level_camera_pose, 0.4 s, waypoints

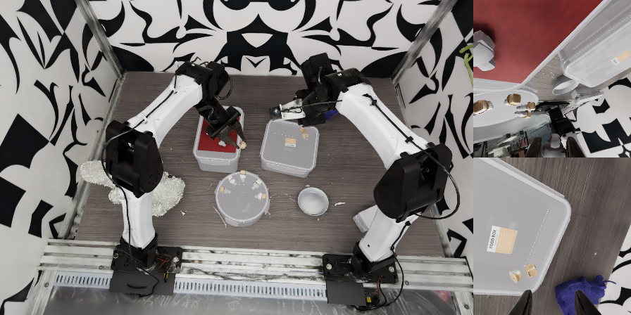R 184 663 498, -15 92 37, -18 -39 90, 33. L 0 668 410, 57 77 -29, 75 -33 58, 20. Camera 843, -1 88 47, 100 1 0
R546666375485592537482461590033 L500667352557577471575467558020

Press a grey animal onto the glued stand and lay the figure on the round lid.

R562685393469594513525495597032 L500666352557577470575468558000
